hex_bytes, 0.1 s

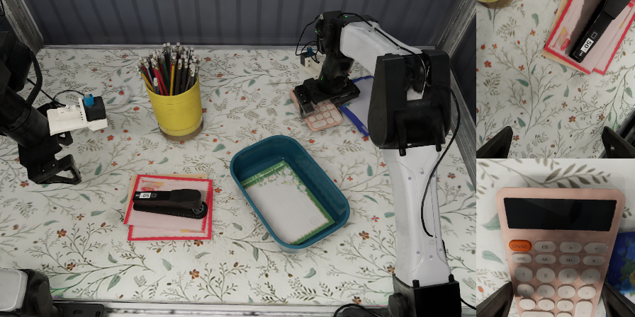R 191 683 629, -6 99 12, 93 1 37, 88. L -311 545 386, 23 97 10, 40 0 -92, 88. Camera 704, -1 82 58, 100 2 0

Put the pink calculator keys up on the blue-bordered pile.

8038007FC7FF807800002800800800800800800002
